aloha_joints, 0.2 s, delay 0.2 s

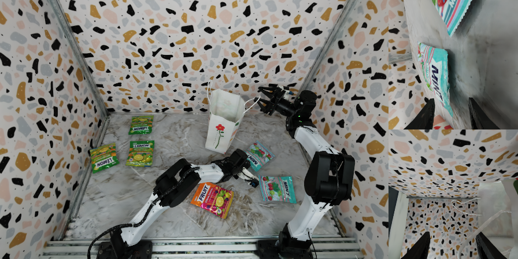R joints -9 108 84 27 -57 93, 529 -238 352, 66 75 3, 2 2 -100, 57. L joints -55 141 98 7 -1 90, 367 -221 31, 47 -66 -59, -34 48 -81, 41. Camera -126 62 895, 64 -2 -76, -1 -100 2
[-0.966, 2.467, 1.710, 0.121, -0.015, 1.566, 0.44, -0.150, 1.878, 1.470, 0.467, -0.992, 1.622, 0.62]

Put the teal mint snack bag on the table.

[-0.967, 1.929, 1.204, 0.167, -0.010, 1.572, 0.46, -0.348, 1.599, 1.142, 0.500, -1.203, 1.645, 0.63]
